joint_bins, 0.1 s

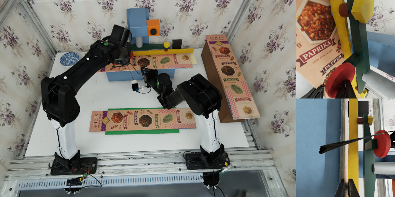R joints 30 122 52 68 -3 -89, 456 -21 145, 84 55 -2, 2 0 100, 4. L joints -31 117 110 -41 -11 -103, 487 53 228, 67 -18 -72, 70 -16 70, 0. Camera -145 -25 840, 52 -2 -86, -4 -100 0

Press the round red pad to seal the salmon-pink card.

128 128 128 129 128 127 0 128 126 125 130 127 127 0
